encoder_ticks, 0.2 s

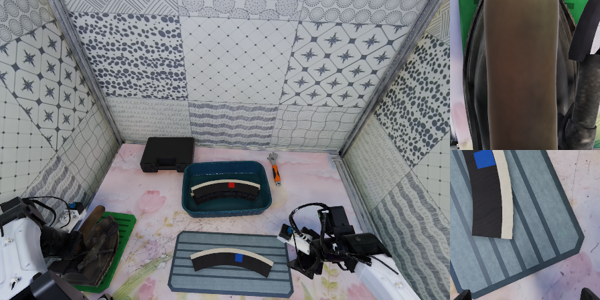R joints 9 57 43 -57 -22 -55, 193 -207 115, 21 42 -88, 92 -39 3, 79. L joints 49 73 62 -73 8 49, 165 454 135, 17 -4 -98, -3 -100 4, 33. Camera -55 14 820, 69 1 -72, 4 -100 2
2145,2701,2538,1400,1793,1420,79,2601,2884,2748,1222,2143,2610,33

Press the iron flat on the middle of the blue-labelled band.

2068,2683,2519,1377,1699,1324,79,2602,2850,2782,1247,2185,2632,0
